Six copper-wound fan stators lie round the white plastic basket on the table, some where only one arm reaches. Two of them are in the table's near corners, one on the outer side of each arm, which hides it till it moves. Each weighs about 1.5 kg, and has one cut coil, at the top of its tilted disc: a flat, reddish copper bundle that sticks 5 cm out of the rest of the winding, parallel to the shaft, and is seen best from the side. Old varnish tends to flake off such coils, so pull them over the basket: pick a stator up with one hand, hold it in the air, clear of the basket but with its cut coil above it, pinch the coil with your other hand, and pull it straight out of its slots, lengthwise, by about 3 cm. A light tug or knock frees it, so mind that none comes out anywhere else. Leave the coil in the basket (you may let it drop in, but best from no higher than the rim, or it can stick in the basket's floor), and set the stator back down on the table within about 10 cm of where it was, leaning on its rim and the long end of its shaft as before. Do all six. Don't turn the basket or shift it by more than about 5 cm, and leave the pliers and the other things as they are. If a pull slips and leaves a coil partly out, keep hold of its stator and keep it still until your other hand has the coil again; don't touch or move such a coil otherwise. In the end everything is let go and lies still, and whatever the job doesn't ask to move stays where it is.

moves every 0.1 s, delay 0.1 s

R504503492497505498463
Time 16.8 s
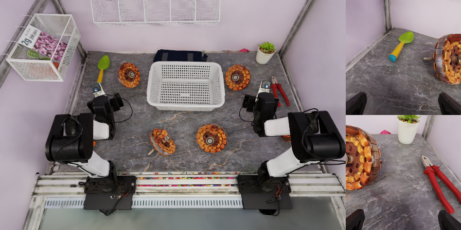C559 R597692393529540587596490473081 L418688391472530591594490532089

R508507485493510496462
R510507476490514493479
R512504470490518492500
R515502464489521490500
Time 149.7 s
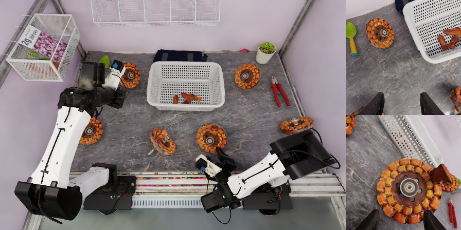C559 R537690325478527594559427535052 L447650367519573566593508464044

R499493501504499500500 L473557484475491517500
R499496501 L473558484474491517500
L473558484474492517500
L472556483475491517500
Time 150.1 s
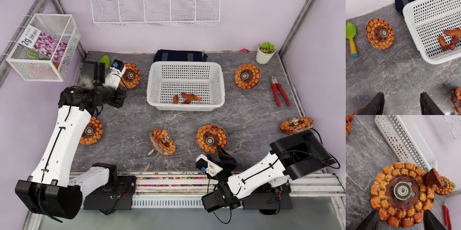C559 R537689325478524594558426533052 L447652368519575563593507464044

L473547481479492516500
L476533482484493514500
L479519486490494512500
L483510490494496509500
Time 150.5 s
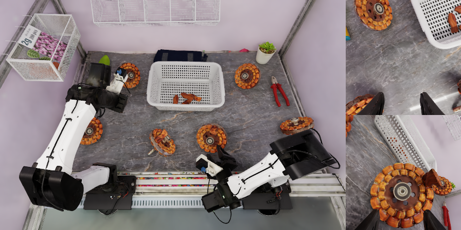C559 R537689325478524594558426533052 L444662365510585551594509466044

L487506494496497507500
L491504496498498505500
L494502499499499503500
L497500500
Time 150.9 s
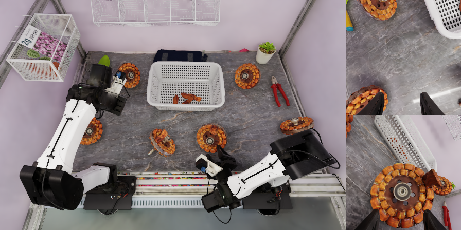C559 R537689325478524594558426533052 L441664363504587548594514467044

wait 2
L501499501
L501499501
L501499501
L502499501
L501499501
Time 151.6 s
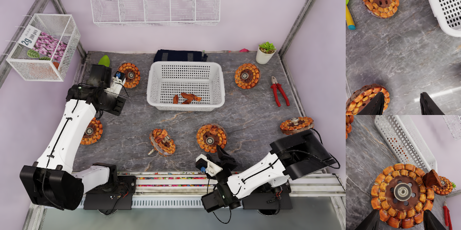C559 R536689325477524594559426533052 L441664363503588548594514468044

L501499501
hold
R498502502500499499500
R495504504500498498500
R494504508
R495504510
R494502513
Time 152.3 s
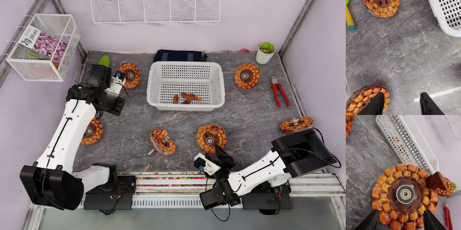C559 R535691328478526594557426534052 L441664363503587548594514468044

R493501513
R492500514501497501500
R490499514501497502500
R490500514501497503500
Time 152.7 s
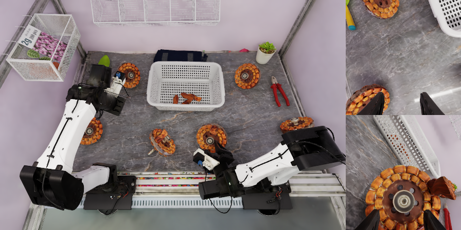C559 R536692333479526594556424533052 L441663363503587549594514468044

R489500514500497503500
R489500513500497503500
R490498512500497504500
R490497507500497505500
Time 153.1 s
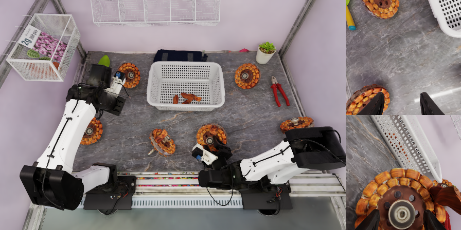C559 R535693338480526594555423533052 L441663363503587549594514468044

R492498506500497505500
R493499505500498504500
R497502506500498503500
R498503505500499502500
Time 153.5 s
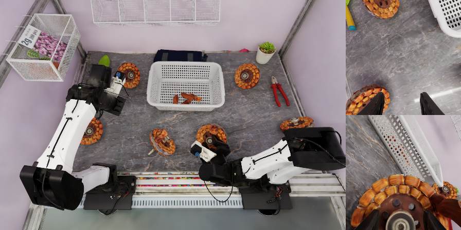C559 R534693341479526594556424533052 L441663363503587549594514468044

R500503505
R500502503
R500501501499499503493
R499500500499499503493
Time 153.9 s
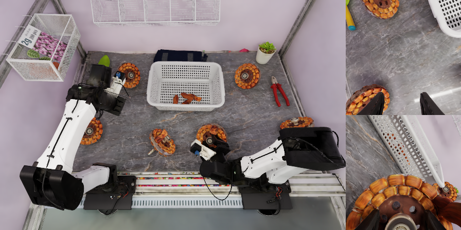C559 R534694342480526594555423533049 L441663363503587549594514468044

R498499500499499503500
R499499500500499503500
R498499499500499503500
R499499499500499503500
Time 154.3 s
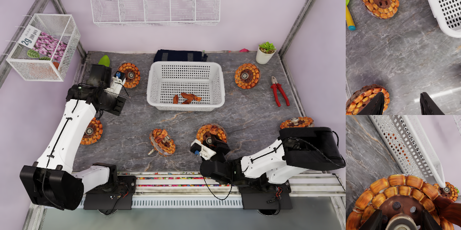C559 R534694342479526594555424533046 L441663363504587549594514468044

R500499499500500502460
R500500499500500501460
R500499500500500501471
R500499500500500501471
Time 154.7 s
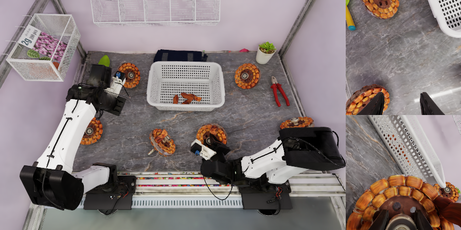C559 R534694342479526594556424534030 L441663363504587549594514468044

R500499500500500501471
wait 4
R500496501 L509497503498502496500
R499492502 L517494506496505492500
R498486504 L526489512494508488500
R496480506 L531486514493509485500
R495470510501502504490 L533486514492510484500
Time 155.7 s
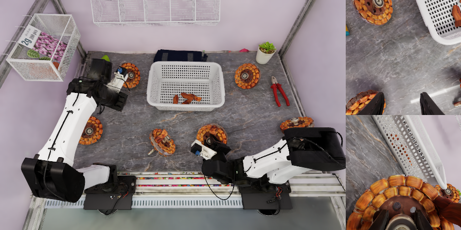C559 R534694342476529593552423538031 L446660368514588546593505463044

R493461513503504504490 L534486513492511483500
R495453513507506502490 L535486513491511483500
R496446513512508499490 L536486512491511483500
R496431517516510497490 L535486512491511483500
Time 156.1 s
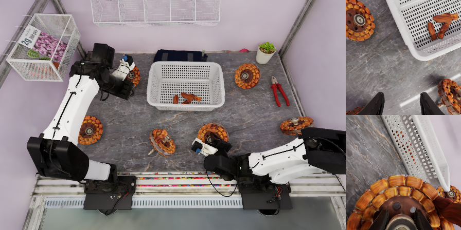C559 R536694342476539589541421545031 L456654377534586538588486455044

R493430518517512502490 L526492504493509487500
R491431518518512508490 L517497497495507492500
R492422520521513507490 L519495497494507491500
R495427519520513508490 L515496499495506493500
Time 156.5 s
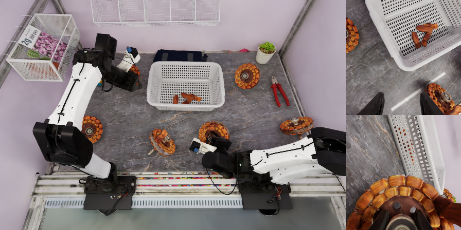C559 R535691343478540589533417545031 L461652378543584533584477451044

R495428519520514510490 L513497500496505495500
R495430518520514514490 L509502496496504497500
R496420523522516509490 L514497499495506494500
R497421522521516510490 L513497501496505495500
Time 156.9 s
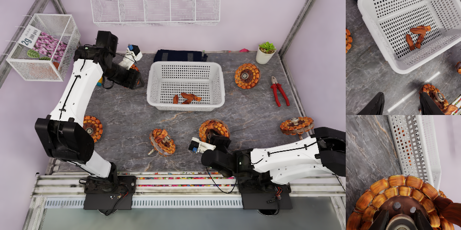C559 R535689344480540589527414544031 L463651380547583531582472449044

R496422521521516512490 L511499500497505496500
R497427517521515515490 L507502495497503497500
R500418522523516510490 L513498499496505494500
R501420522522516510490 L512498500496505495500
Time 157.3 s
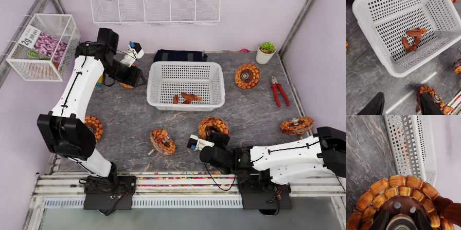C559 R534686346482540590523413543031 L465650381551581529580469448044

R500420521522517512490 L510499500496504496500
R500424518522516515490 L507502496497503498500
R501428516521516515490 L505502494497503498500
R502422519523517512490 L509500498497504496500
